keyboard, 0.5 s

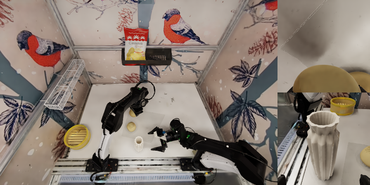R 80 747 224, -94 32 -12, -13 1 99, 90. L -34 802 467, -16 99 0, 57 10 -82, 68. Camera 887, 0 77 64, 100 0 0

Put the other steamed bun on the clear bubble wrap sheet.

L> d4 f44 s1 x1
